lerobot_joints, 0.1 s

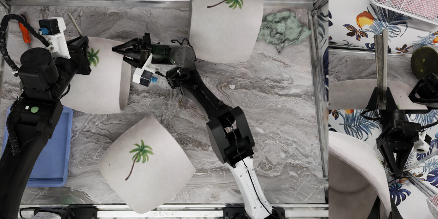R joints 29 154 119 63 -61 -40, 487 125 203, -4 97 22, 45 -18 88, 10. L joints -8 93 73 -4 9 -15, 495 206 251, 87 -28 -41, -16 -94 30, 10. Camera 199 5 902, 17 -2 -98, 0 -100 2
{"right_j1.pos": 28.9, "right_j2.pos": 154.4, "right_j3.pos": 118.9, "right_j4.pos": 62.5, "right_j5.pos": -61.2, "right_j6.pos": -40.4, "right_grip.pos": 11, "left_j1.pos": -8.5, "left_j2.pos": 93.2, "left_j3.pos": 72.7, "left_j4.pos": -3.8, "left_j5.pos": 8.9, "left_j6.pos": -15.2, "left_grip.pos": 11}

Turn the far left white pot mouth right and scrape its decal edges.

{"right_j1.pos": 28.9, "right_j2.pos": 154.4, "right_j3.pos": 118.9, "right_j4.pos": 62.5, "right_j5.pos": -61.2, "right_j6.pos": -40.4, "right_grip.pos": 0, "left_j1.pos": -6.9, "left_j2.pos": 88.6, "left_j3.pos": 68.7, "left_j4.pos": -4.7, "left_j5.pos": 9.5, "left_j6.pos": -13.5, "left_grip.pos": 0}
